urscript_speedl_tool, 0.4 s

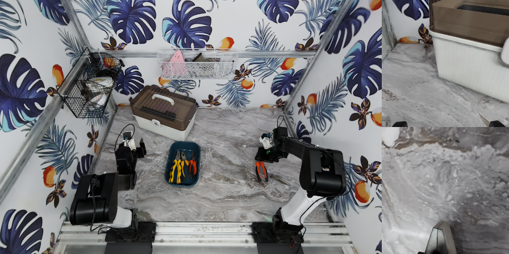R 368 858 477, -25 94 25, 97 26 -1, 24. L -275 749 514, -9 23 97, 100 0 9, 63. Camera 882, 0 78 63, 100 -1 0

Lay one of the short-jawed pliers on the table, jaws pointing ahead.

speedl(in_tool([0.001, 0.000, -0.001, 0.01, 0.00, 0.00]), a=5) # right
rq_move(255) # right
speedl(in_tool([0.000, 0.000, 0.000, 0.00, 0.00, 0.00]), a=5) # left
rq_move(81) # left
